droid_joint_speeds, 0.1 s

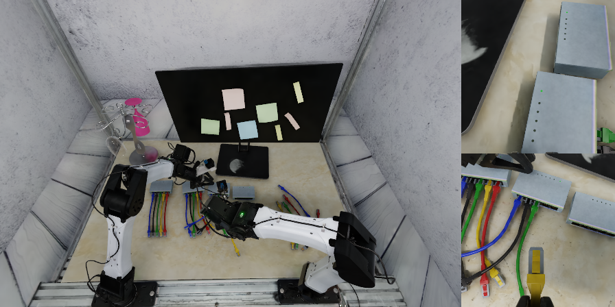R joints 64 84 60 -37 30 39, 232 -32 155, 64 15 -75, 27 -96 4, 6. L joints -19 126 85 -21 46 52, 428 38 56, 9 -77 -63, -99 -12 1, 14. Camera -146 -47 877, 67 -1 -74, -1 -100 -1

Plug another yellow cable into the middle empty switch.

[0.06, 0.53, 0.06, 0.26, 0.14, 0.32, 1.00, 0.00, 0.00, 0.00, 0.00, 0.00, 0.00, 0.84]
